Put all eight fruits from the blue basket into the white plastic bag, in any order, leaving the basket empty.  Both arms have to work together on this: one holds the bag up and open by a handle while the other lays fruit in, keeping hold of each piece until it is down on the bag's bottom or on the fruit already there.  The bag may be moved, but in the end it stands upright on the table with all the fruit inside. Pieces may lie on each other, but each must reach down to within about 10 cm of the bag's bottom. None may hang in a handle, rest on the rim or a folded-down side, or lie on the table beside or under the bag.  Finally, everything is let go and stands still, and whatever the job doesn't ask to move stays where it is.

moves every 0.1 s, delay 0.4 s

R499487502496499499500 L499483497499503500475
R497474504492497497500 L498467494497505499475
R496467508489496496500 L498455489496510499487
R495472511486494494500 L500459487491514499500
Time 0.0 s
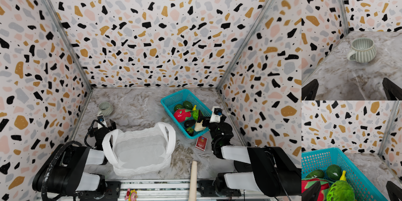C550 R595657364505507600600495495104 L428672351457524587590514540105

R496497509480494494500 L503481486484516500500
R496509507475493494500 L507492483479520500500
R496505505475492494500 L510492481479524501500
R496498503481493495500 L511491483483522500500
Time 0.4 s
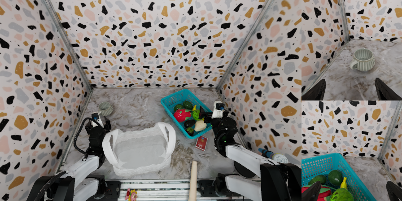C550 R593643367502508600600492499104 L425654348461517591592509538080

R496496501482492495500 L516483482487524501500
R495500499480491495500 L519480481488526501500
R497499500482492496500 L519479483490524501500
R497498499482492496500 L520471482493524503500
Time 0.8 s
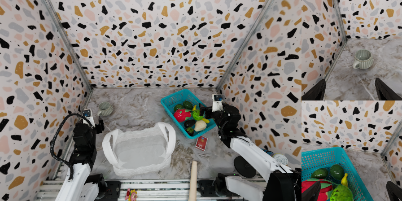C550 R592642370496529596599487508104 L422646343473529592596514524080

R497501496480491496500 L525470480493527505500
R497501495483492496500 L523475482494524504500
R497498493482490496500 L524472480495524506500
R496499490480488496500 L529473476495526508500
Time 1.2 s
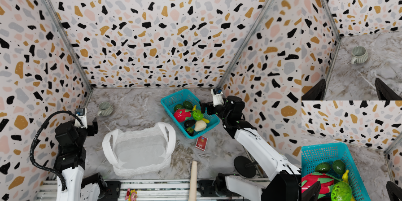C550 R591640371491544589597484517104 L423639338489537592598517505080

R497499491484491498500 L525481481496522506500
R497499488482490498500 L526483478497522508500
R496501484479488497500 L531487475495524509500
R497496485478487497500 L534487471496525512500
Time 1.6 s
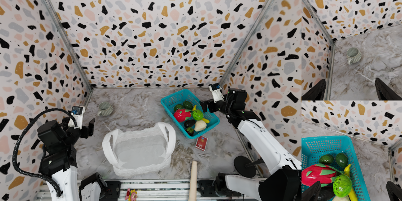C550 R591638372486558580594483528104 L427629332504541591596523485080

R496496482477486497500 L536487468497526515500
R496500478477486498500 L540497466497527515500
R496502476478487499500 L542501465498527514500
R496504476480489499500 L544504466501527512500
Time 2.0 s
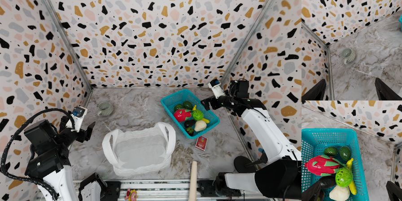C550 R591635372481570569591485540104 L432622326515544588589533468080

R496504477482490500500 L545504466504528510500
R496503481487493501500 L544502472509527504500
R497504484490496501500 L543500477512527499500
R498504486493498502500 L542498484514525493500
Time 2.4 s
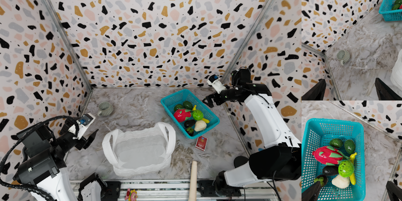C550 R590633370477581553585490552104 L441622318527550582572546448080

R498501490495499502500 L540497489515523489500
R499500493497499502500 L537493494515519486500
R499499494497499502500 L533489497514516486500
R499499496 L524487498511511488500
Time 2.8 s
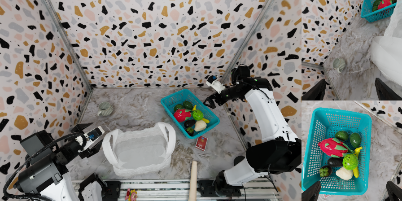C550 R590634366476586545582494557104 L451624311542546579555556438080

R499499497 L517486501508508489500
R499501498 L514488502506506489500
L515491501504507490500
L514491501504506491500
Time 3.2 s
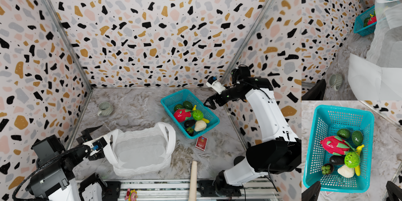C550 R590634365474587543582496557104 L460625310557532576550560437080

L512490502503504492500
L511492503502504493500
L509493504502502494500
L504495505501500495500
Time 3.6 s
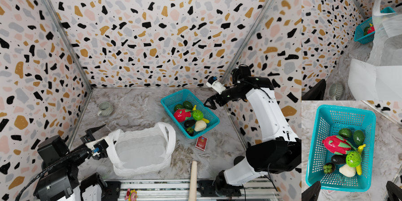C550 R589634364473587542581497558104 L463623310563524574550560438080

L501497504500498497500
L498497503500498498500
L499498502
hold
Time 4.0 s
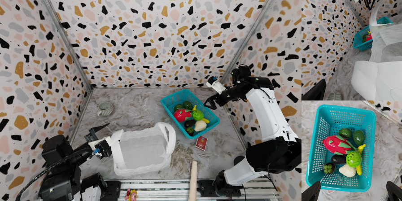C550 R589634364473587542582497558104 L467622310568518571550559437080

hold
hold
hold
hold
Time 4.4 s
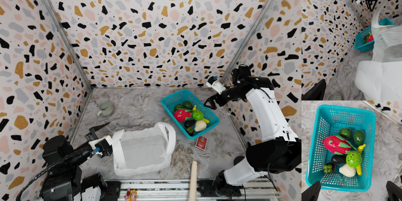C550 R589634364473587542582497558104 L467621311567517572551559438080

R498510502497497496490 L499505499500500500460
R497520503493494493490 L499509498501500501460
R496533505489491488495 L499508498501501501460
R495539504487489484500 L501503497501502501460
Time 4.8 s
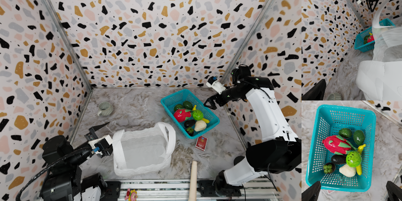C550 R589634364473587542582497558104 L467621311567517572552559438080

R495541503487488481500 L502500497501502500468
R497539502487487480500 L504500496501503500492
R500538503487487479500 L501500500500499499493
R502538504487487479500 L499501503500496499493
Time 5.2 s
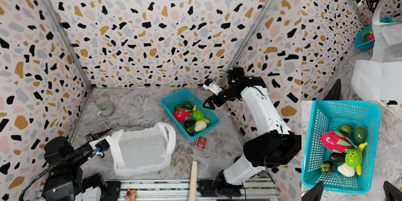C550 R588643367477592532577497564095 L466623312566517573553559439009

R503538503486487479500 L495501508500491499493
R504537502486487479500 L492501512500487500493
R505535500486487480500 L489499513500485500493
R505532499487488482500 L487498514500485500493
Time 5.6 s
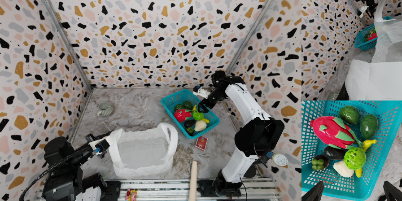C550 R586657370490598517567494574095 L466623312566517574553559439007

R506530497489490484500 L487497512501487500493
R507527496490492487500 L490497509501491500493
R507518494493494490500 L493497505502494500493
R506515495495495492500 L495496503502496500493
